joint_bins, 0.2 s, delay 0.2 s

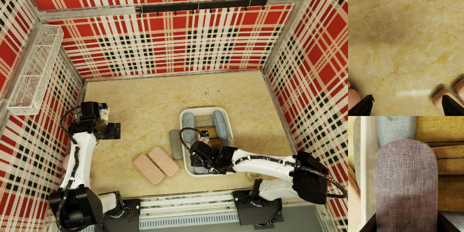R joints 59 77 43 -30 14 57, 186 -68 84, 42 23 -88, 4 -97 -24, 61. L joints 6 74 64 -56 3 7, 299 324 176, 40 -3 -92, -5 -100 1, 89. Camera -115 46 977, 51 -2 -86, -7 -100 -2

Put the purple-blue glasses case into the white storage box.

126 127 127 128 128 127 203 128 128 128 128 128 128 245
